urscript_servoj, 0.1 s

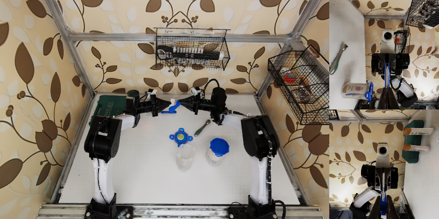R joints 15 126 82 39 -65 88, 474 -13 215, 16 99 -1, -2 -1 -100, 8. L joints -12 120 73 38 64 -85, 462 53 216, 23 -97 -4, 4 -3 100, 2. Camera -134 67 885, 64 1 -77, 1 -100 0
servoj([0.2663, 2.1921, 1.4376, 0.6819, -1.1307, 1.5309]) # right
rq_move(233) # right
servoj([-0.2075, 2.0904, 1.2794, 0.6653, 1.1154, -1.4769]) # left
rq_move(249) # left

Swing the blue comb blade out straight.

servoj([0.2895, 2.0775, 1.2810, 0.7712, -0.8385, 1.5581]) # right
rq_move(255) # right
servoj([-0.2194, 2.0041, 1.1503, 0.7828, 0.8176, -1.5269]) # left
rq_move(255) # left
